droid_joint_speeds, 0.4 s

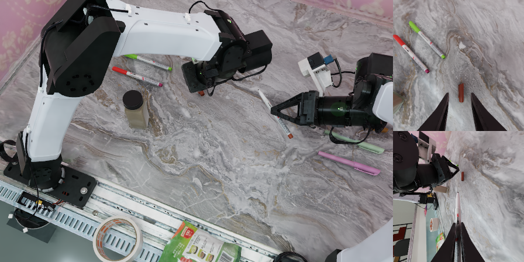R joints 8 101 59 -38 -61 -15, 293 -111 106, -5 87 -49, 47 -41 -78, 9. L joints -44 124 94 -62 -30 -89, 344 90 54, 33 39 -86, 72 -69 -4, 36. Camera -84 -78 703, 40 16 -90, 38 -93 0

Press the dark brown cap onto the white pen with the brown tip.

[0.00, 0.00, 0.00, 0.00, 0.00, 0.00, 1.00, 0.20, 0.04, -0.15, 0.23, 0.34, 0.13, 0.60]
